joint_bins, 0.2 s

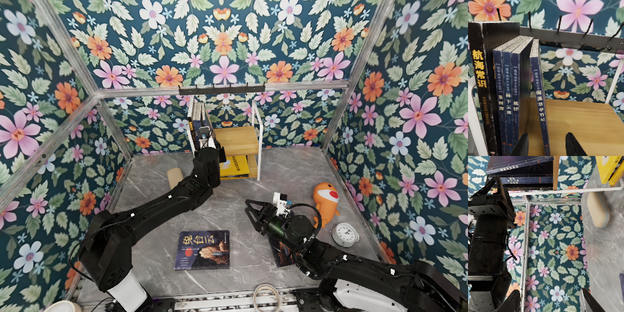R joints 45 57 15 44 -2 90, 241 -61 225, 69 73 1, 1 0 -100, 49. L joints -40 97 75 23 -43 -7, 458 65 340, 100 4 -1, 4 -99 10, 32. Camera -99 0 821, 70 -3 -71, -6 -100 -2

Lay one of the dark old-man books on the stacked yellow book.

107 114 129 96 93 114 134 121 124 129 96 127 104 86
